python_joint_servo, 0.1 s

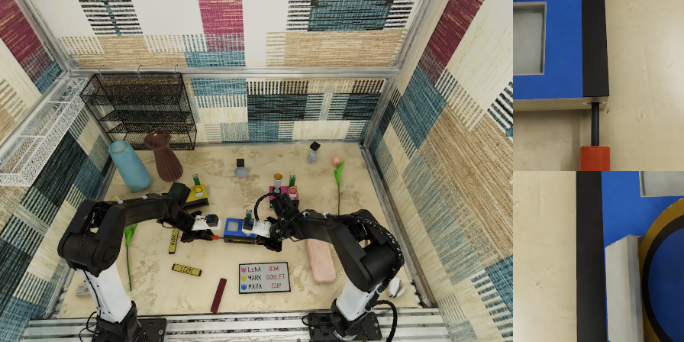R joints 29 96 44 -12 -29 -46, 262 -70 28, 9 60 -79, 99 -15 0, 12. L joints -18 107 58 -32 39 78, 285 103 27, -10 -63 -77, -99 15 1, 13. Camera -116 -60 887, 62 -1 -78, -3 -100 -1
right.servo_j([0.509, 1.683, 0.769, -0.202, -0.504, -0.808])
right.gripper.move(0.012)
left.servo_j([-0.307, 1.874, 1.013, -0.566, 0.678, 1.364])
left.gripper.move(0.013)

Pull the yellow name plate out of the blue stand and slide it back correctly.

right.gripper.move(0.013)
left.servo_j([-0.338, 1.868, 1.015, -0.540, 0.667, 1.326])
left.gripper.move(0.000)
